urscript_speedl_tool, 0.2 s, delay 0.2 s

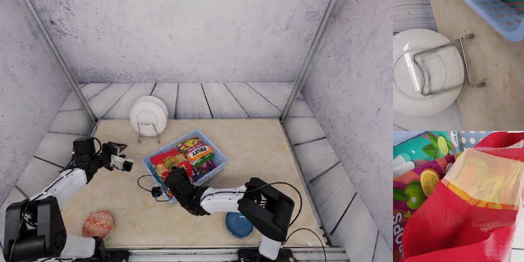R -94 771 439, -32 47 82, -19 -88 43, 52. L -329 724 526, 43 52 74, -25 85 -46, 46. Camera 893, -1 75 66, 100 1 0

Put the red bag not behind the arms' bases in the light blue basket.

speedl(in_tool([-0.004, -0.002, 0.001, 0.00, -0.03, -0.01]), a=5) # right
rq_move(12) # right
speedl(in_tool([0.000, 0.000, 0.000, 0.00, 0.00, 0.00]), a=5) # left
rq_move(118) # left
